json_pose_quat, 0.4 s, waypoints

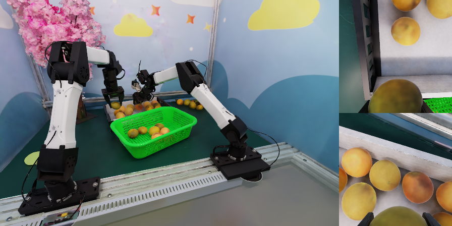R 571 21 89, 63 34 -70, 50 -86 2, 52. L 420 152 138, 16 -2 -99, 20 -98 6, 49. Camera -402 90 432, 88 -26 -40, -28 -96 0
{"right": {"position": [0.571, 0.021, 0.089], "rotation": [0.090, -0.889, -0.244, -0.378], "gripper": 0.052}, "left": {"position": [0.420, 0.152, 0.138], "rotation": [0.020, 0.992, 0.100, 0.077], "gripper": 0.049}}

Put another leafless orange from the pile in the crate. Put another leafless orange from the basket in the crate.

{"right": {"position": [0.573, 0.019, 0.037], "rotation": [0.084, -0.896, -0.246, -0.361], "gripper": 0.046}, "left": {"rotation": [0.020, 0.992, 0.101, 0.076], "gripper": 0.043}}
